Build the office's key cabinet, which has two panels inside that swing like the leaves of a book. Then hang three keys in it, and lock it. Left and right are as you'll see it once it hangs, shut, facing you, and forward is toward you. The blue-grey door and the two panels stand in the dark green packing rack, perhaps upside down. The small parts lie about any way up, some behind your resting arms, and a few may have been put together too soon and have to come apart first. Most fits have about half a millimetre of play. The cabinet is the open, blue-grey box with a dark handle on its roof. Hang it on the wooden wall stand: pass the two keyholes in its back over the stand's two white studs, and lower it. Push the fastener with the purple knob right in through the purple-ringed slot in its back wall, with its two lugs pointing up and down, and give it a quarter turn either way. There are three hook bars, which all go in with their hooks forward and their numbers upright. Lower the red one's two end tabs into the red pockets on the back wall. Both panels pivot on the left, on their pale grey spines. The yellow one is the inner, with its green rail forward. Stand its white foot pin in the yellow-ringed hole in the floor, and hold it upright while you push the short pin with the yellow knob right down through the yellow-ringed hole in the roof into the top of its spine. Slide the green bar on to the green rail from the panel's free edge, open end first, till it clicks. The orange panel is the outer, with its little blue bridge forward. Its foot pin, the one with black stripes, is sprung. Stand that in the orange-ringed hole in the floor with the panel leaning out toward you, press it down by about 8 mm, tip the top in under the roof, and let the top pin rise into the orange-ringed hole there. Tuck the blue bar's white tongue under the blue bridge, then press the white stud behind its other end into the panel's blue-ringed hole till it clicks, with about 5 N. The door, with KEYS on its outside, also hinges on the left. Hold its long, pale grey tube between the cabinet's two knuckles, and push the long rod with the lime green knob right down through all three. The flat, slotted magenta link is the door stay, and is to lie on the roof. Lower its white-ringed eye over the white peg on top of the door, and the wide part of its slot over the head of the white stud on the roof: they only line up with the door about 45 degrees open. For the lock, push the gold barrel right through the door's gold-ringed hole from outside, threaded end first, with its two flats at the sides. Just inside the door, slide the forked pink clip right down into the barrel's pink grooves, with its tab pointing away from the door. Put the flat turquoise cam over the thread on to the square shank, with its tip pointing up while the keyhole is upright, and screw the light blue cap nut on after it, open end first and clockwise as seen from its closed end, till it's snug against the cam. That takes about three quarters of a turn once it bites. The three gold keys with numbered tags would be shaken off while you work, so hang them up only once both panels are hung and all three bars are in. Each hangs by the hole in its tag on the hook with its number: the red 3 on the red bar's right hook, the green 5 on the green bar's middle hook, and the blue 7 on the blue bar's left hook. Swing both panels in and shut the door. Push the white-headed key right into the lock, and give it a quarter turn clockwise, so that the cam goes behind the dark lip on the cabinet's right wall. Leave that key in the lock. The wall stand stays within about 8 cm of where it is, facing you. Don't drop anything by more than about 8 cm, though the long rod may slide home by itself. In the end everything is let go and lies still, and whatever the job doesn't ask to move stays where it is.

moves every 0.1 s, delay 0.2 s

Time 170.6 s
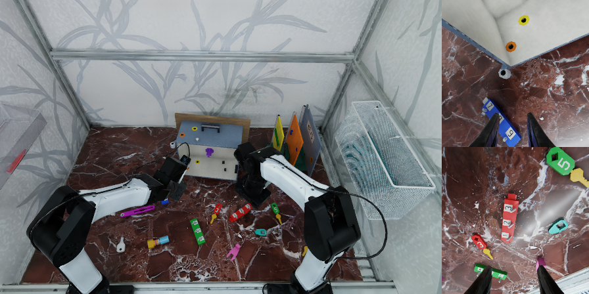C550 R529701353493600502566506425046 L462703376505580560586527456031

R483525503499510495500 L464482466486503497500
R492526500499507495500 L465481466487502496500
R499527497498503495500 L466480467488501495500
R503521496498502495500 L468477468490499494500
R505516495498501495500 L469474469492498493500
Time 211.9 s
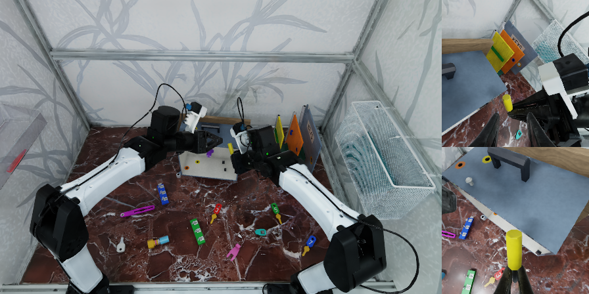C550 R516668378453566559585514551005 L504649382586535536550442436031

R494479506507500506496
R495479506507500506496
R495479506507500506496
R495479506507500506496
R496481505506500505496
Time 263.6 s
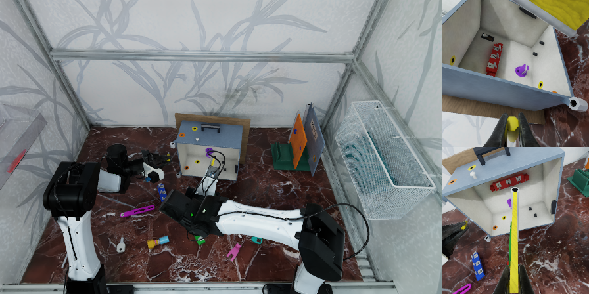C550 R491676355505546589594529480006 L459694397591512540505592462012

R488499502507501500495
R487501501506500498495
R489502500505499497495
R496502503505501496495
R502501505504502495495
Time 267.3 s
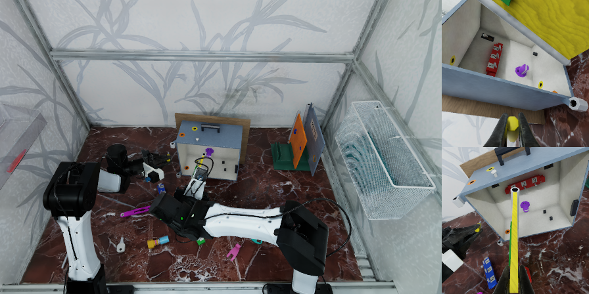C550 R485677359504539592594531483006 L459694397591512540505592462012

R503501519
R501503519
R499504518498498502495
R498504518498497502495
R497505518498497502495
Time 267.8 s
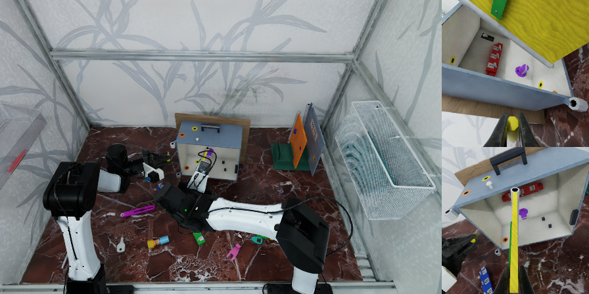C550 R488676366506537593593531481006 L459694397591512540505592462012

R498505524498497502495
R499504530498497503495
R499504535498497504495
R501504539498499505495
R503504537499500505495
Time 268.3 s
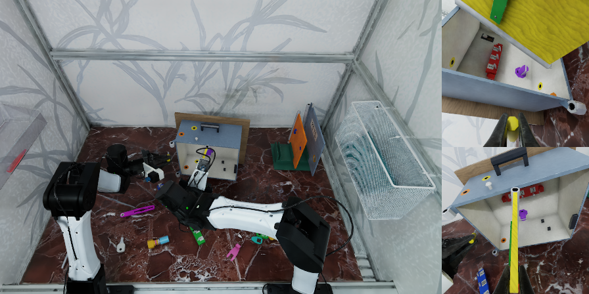C550 R487676367505538592595528484006 L459694397591512540505592462012

R505504538499502504495
R507504539499503503495
R508503540499504503495
R509502539499504504495
R511502539499505504495
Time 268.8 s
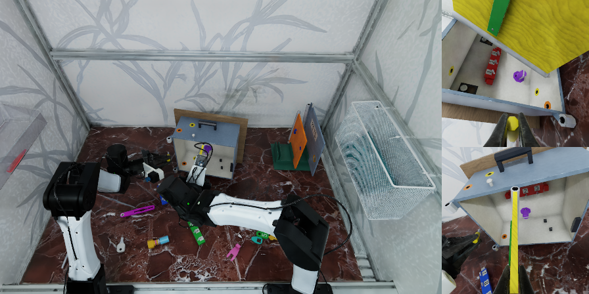C550 R485676370501539592595527487006 L459694397591512540505592462012

R512502539500505503495
R513502540500506503495
R514502539500506503495
R515502537500506504495
R516502535500507504495
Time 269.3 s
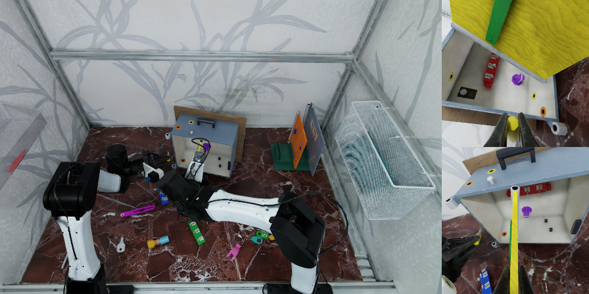C550 R484677373500540592596526489006 L459694397591512540505592462012

R517502534500507504495
R517502533501507504495
R518502533501508504495
R518502532501508504495
R518502532501508504495
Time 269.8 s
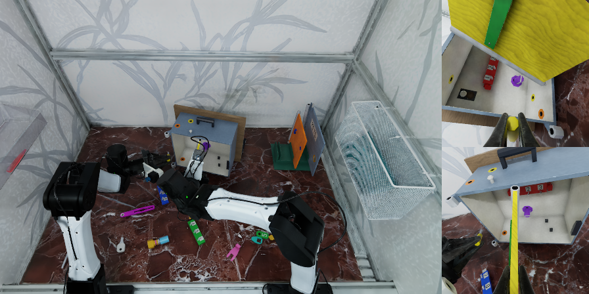C550 R484677373499541591596525489006 L459694397591512540505592462012

R518502532501508504495
R517502536500507503495
R517501539499506502495
R515501541498505502495
R514501542498504501495
R516502539499505501495
R516502538499505500495
R516502538499505500495
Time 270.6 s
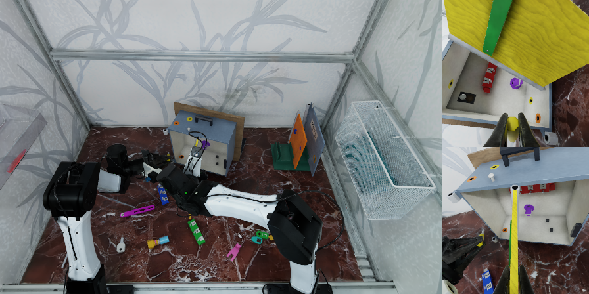C550 R482676376497543590597524492006 L459694397591512540505592462012

R516502537499506501495
R515502538498505501495
R515502538498505501495
R516502537499505501495
R517503535500506502495
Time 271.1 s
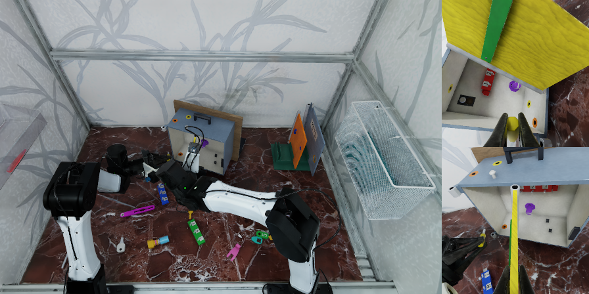C550 R480676378495546589598521494006 L459694397591512540505592462012

R518503533500507502495
R519503532501508503495
R519503532501508503495
R519503532501508503495
R519503532501508503495
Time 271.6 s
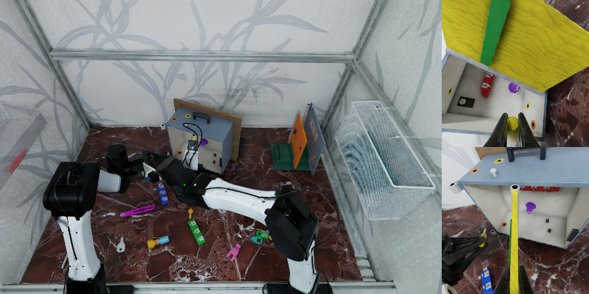C550 R480676379494547588598520496006 L459694397591512540505592462012

R519503532501508503495
R517505531500508503495
R515506530500507503495
R515506530500507503495
R515506530500507504495
R515506530500507504495
R515506530500507504495
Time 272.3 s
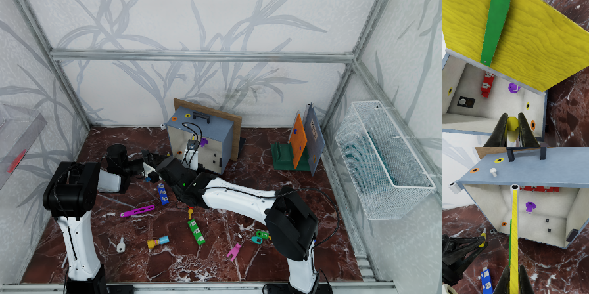C550 R480676379495547588598519496006 L459694397591512540505592462012

R515506530500507504495
R515506530500507504495
R515506530500507504495
R515506530500507504495
R515506530500507504495
R515506530501507504495
R515506530501507504495
R515506530500507504495
R515506530500507504495
R515506530501507504495
R515506530501507504495
R515506530500507504495
R515506530500507504495
R515506530501507504495
R511505522500506503495
R508504514500505503495
R505503508500503502495
R503503503
R502503501500502501495
R501502497
R499502494500501501495
R498501492
R499501492500500500495
R497500490
R495499488
R494497488500498502495
R496497491
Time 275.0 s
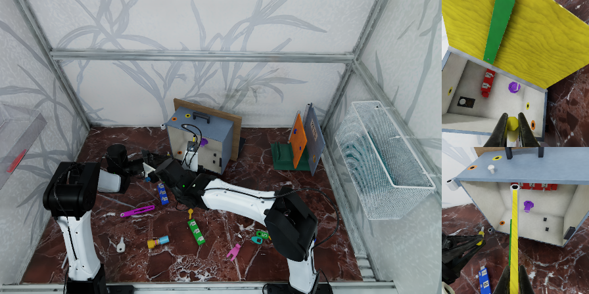C550 R480677377496548588598517495006 L459694397591512540505592462012

R498496494
R499494496501500503495
R498492496501500503495
R498492496501500503495
R498492496501500504495
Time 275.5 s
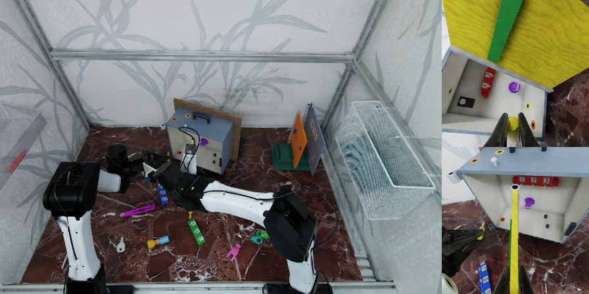C550 R480678376496548588599516496006 L459694397591512540505592462012

R498492496501500503495
R499494498
R499497499
hold
hold
hold
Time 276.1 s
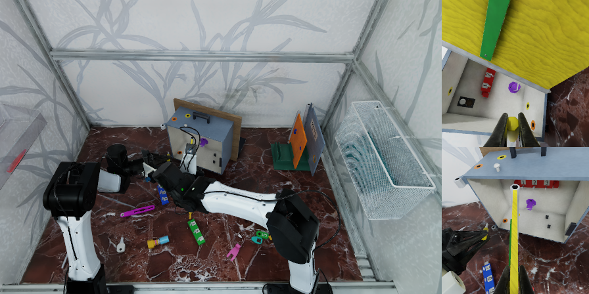C550 R479675375495547588598519496006 L459694397591512540505592462012

R500503499501501503495
R501506498503503506495
R502508497504504509495
R502506497506505511495
R500499499506504511495
R499495500506505512495
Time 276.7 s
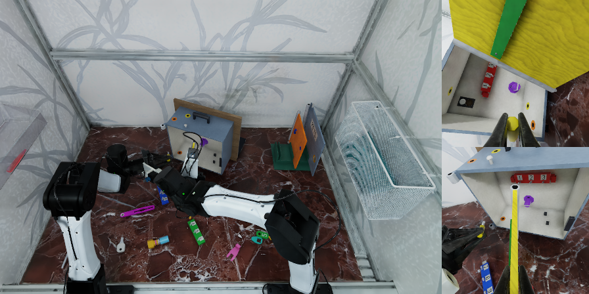C550 R481680373496546589597522493006 L459694397591512540505592462012

R499494501507505513495
R500495501506505511495
R501499500506505511495
R501500499506505511495
R500499500505504509495
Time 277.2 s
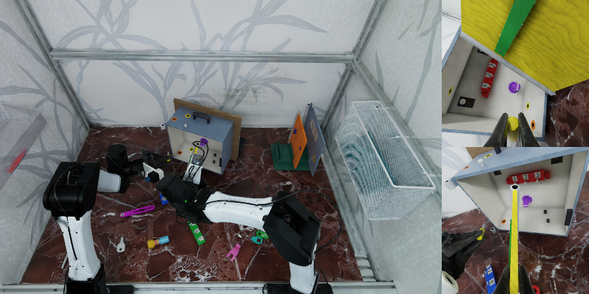C550 R481681373496540591594532490006 L459694397591512540505592462012

R499497501504502507495
R498494502503501506495
R499496502502501504495
R499496501
R499496501
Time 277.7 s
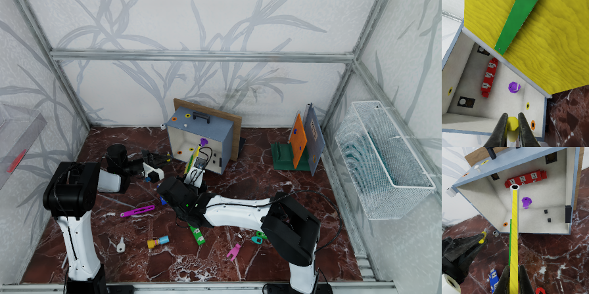C550 R481682372497537593592538488006 L459694397591512540505592462012

R499497501
R499498501
hold
hold
hold
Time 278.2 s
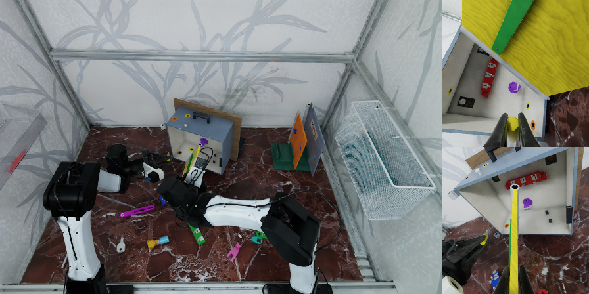C550 R481681373496536593591540488006 L459694397591512540505592462012

hold
R502500503
R503500505
R504499508
R503500508
R503501509
R503501511
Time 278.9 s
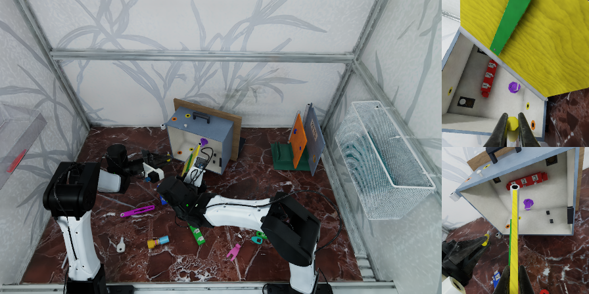C550 R481681373496535594590541488006 L459694397591512540505592462012

R502501511499499499495
R500502511
R499502512
R497502512
R496502513
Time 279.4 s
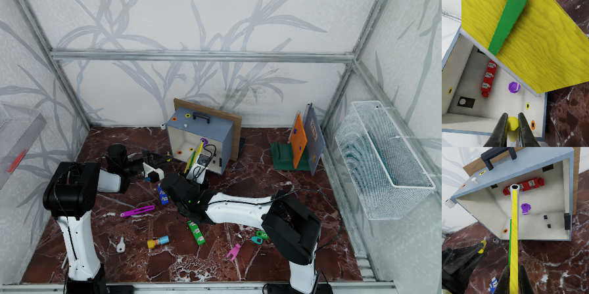C550 R484680376498535594590541486006 L459694397591512540505592462012

R495502513
R494502513
R494503514
R493504515499497499495
R493505515498497498495
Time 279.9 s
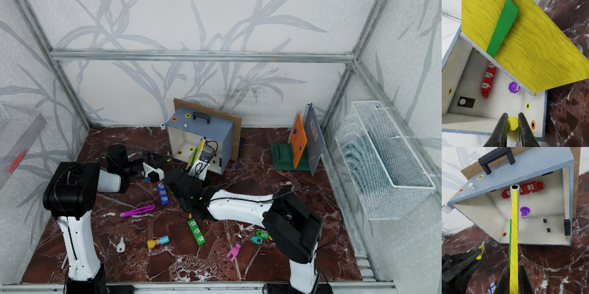C550 R485679379498534594590541486006 L459694397591512540505592462012

R492505515499498498495
R493505516499498498495
R493505516499498498495
R494505517
R494505517
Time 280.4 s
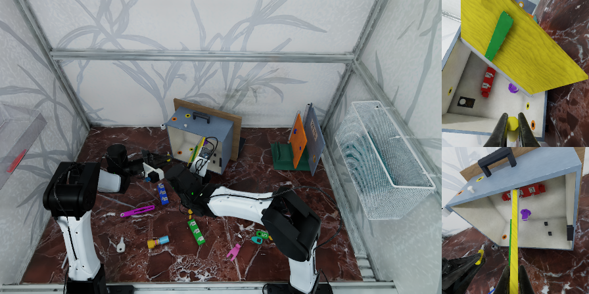C550 R485679382499535594591540486006 L459694397591512540505592462012

R494505517
R493505517499498499495
R492505517499498498495
R492504517498497498495
R492504516498497498495
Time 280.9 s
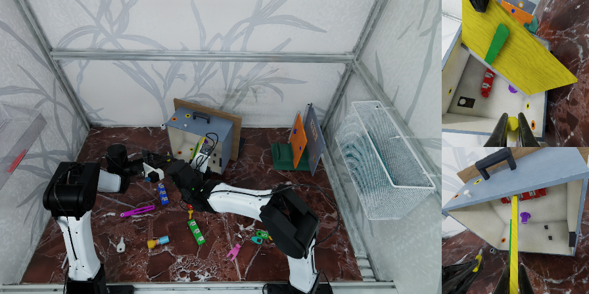C550 R485679386499535594591539486006 L459694397591512540505592462012

R492504516498497497495
R492504516498498497495
R492504517498498497495
R492503517498498497495
R493503516498498497495
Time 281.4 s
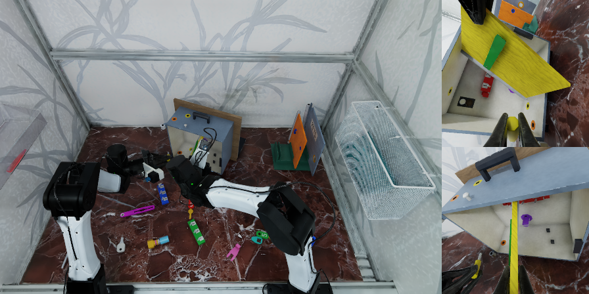C550 R485679389500537593592537486006 L459694397591512540505592462012

R493503516498498496495
R500500500500500500495
R500500500
hold
R501499502
